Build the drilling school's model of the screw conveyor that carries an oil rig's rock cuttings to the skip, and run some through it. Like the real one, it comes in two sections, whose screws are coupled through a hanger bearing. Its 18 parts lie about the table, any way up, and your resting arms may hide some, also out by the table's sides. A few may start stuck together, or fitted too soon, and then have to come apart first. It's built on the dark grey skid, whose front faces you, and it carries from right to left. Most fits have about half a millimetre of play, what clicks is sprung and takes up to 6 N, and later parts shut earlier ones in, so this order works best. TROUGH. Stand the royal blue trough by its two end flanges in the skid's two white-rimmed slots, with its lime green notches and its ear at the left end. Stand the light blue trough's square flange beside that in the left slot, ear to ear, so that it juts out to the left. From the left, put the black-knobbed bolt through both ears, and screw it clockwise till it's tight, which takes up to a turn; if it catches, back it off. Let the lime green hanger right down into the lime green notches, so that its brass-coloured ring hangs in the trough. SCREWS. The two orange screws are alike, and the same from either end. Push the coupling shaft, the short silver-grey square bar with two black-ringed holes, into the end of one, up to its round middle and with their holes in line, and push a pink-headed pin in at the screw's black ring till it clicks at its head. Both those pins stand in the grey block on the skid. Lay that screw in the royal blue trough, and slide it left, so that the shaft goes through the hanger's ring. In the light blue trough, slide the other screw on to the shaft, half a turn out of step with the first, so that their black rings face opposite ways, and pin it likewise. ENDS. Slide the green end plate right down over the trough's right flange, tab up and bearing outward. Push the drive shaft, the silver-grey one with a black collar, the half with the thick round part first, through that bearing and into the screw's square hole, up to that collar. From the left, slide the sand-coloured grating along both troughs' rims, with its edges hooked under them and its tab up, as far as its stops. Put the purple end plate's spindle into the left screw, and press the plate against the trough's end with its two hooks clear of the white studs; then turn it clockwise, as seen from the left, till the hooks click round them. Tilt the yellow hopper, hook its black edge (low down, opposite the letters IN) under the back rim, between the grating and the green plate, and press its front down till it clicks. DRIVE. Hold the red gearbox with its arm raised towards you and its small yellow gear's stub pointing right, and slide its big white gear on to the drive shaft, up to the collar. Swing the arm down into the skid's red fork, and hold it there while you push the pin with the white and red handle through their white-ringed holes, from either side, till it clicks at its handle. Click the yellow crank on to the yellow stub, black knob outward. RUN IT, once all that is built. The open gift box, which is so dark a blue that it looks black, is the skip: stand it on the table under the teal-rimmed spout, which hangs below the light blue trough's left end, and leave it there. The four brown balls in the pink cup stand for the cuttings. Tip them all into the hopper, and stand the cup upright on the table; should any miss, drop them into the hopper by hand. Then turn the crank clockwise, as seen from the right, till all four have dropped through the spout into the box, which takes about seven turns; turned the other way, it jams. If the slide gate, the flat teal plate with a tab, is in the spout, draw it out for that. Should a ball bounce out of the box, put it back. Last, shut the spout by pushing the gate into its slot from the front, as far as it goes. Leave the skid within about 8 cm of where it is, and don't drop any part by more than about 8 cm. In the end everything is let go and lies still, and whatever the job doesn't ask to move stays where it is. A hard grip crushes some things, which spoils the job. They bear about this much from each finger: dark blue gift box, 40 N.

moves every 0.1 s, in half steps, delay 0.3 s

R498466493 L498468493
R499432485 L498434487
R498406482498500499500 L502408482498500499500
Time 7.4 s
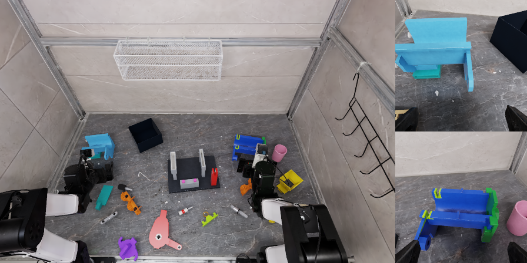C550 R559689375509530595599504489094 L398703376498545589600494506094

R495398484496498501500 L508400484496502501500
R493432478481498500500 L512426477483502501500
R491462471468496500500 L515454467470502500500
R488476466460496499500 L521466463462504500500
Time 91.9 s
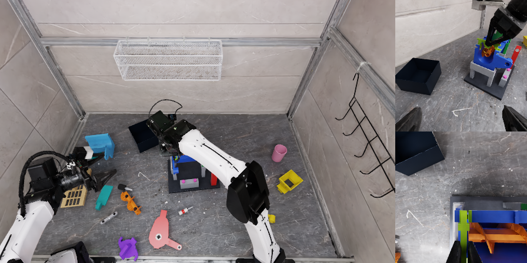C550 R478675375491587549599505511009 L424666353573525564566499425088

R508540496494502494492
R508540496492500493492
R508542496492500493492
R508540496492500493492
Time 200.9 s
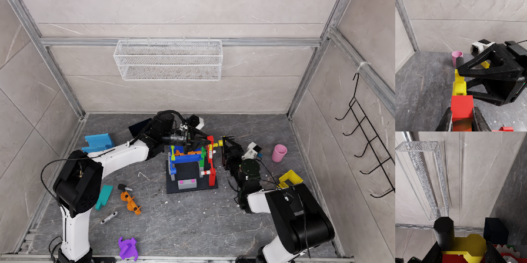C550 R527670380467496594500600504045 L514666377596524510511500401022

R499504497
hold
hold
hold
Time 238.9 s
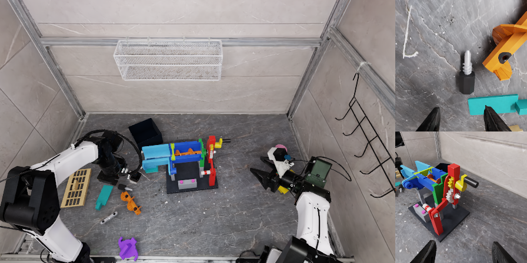C550 R552666351429524566568501573060 L421706355501600502473502404049

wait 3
L499518497
L499532497498502499500
L501534498
L501532504
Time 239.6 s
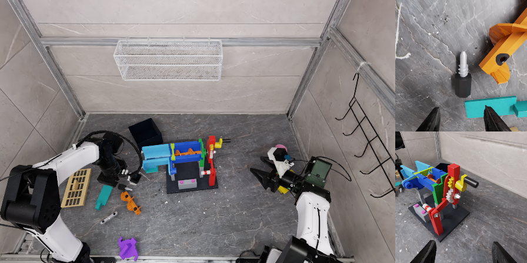C550 R552666351429524566568501573060 L420708354500600500474500404049

L502526507
L502524507
L502516507
L502514507
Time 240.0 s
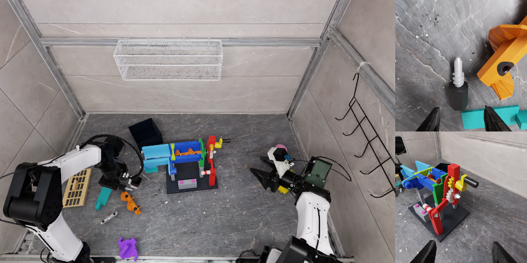C550 R552666351429524566568501573060 L420713353499600498474498404049

L502514505
L503518503
L501520503
L503516503
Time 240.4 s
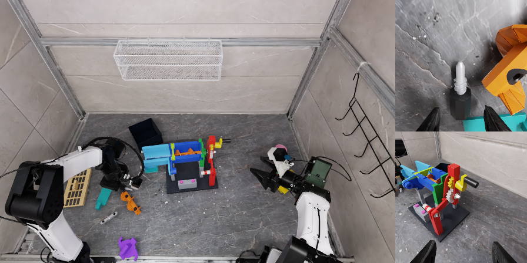C550 R552666351429524566568501573060 L420716353500600499474499403049

L503510503
L503504503
hold
hold
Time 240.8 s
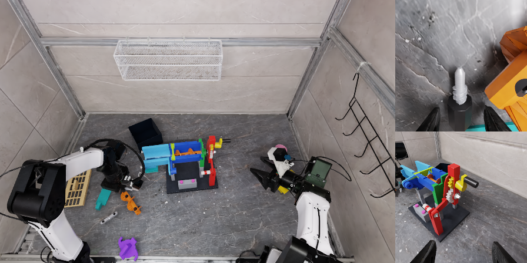C550 R552666351429524566568501573060 L420719353499600499474499403049

hold
L502502501501502498460
L502502501501502498460
L503500499501502498471
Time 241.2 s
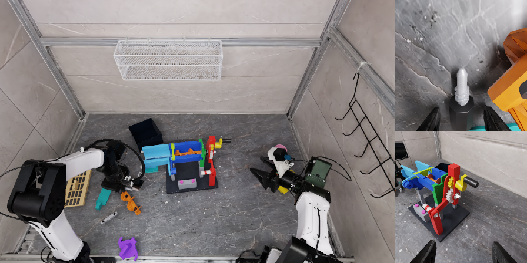C550 R552666351429524566568501573060 L420719353500600499474499403049

L501500498498502499480
L501500498498500499480
L501500498498500499480
hold
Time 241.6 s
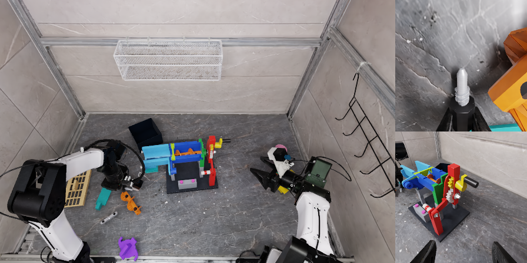C550 R552666351429524566568501573060 L420719353500600500473499404021

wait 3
L504468499
L507438498500500500490
L523396500504496499490
L538364500511492499490
L552342497515486499490
